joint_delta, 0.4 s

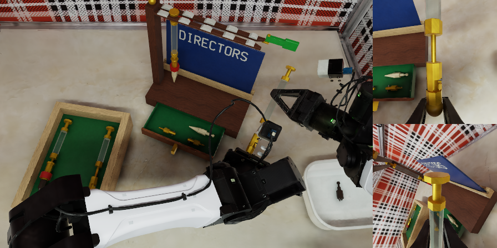R joints -7 75 35 16 -51 37, 360 -223 197, 68 69 -26, 24 -54 -81, 14. L joints -73 120 92 -28 -37 -31, 249 -157 122, 71 -24 -67, -44 -89 -14, 18. Camera -6 0 755, 47 -4 -88, -2 -100 3

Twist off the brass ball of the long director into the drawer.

R504498497492492503486 L564405335730698533495
